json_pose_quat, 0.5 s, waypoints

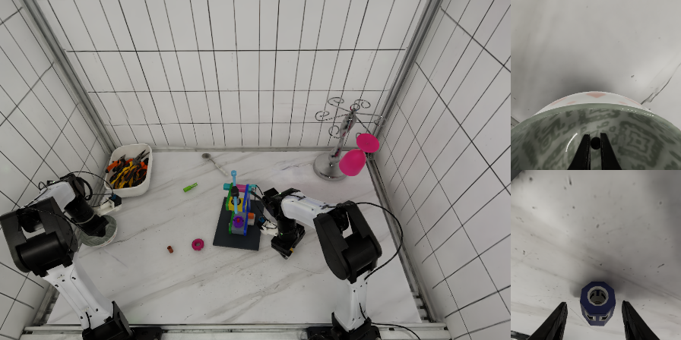R 263 -174 25, -12 -14 -98, 80 -60 -1, 55. L 320 475 40, -3 -1 -100, -54 -84 3, 8. Camera -126 -65 893, 65 0 -76, 0 -100 -1
{"right": {"position": [0.263, -0.174, 0.025], "rotation": [0.035, 0.890, 0.447, -0.085], "gripper": 0.055}, "left": {"position": [0.320, 0.475, 0.040], "rotation": [0.011, 0.960, -0.281, -0.013], "gripper": 0.008}}

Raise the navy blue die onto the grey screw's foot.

{"right": {"position": [0.267, -0.172, 0.025], "rotation": [0.037, 0.890, 0.447, -0.077], "gripper": 0.056}, "left": {"position": [0.320, 0.475, 0.083], "rotation": [0.003, 0.960, -0.281, -0.005], "gripper": 0.000}}
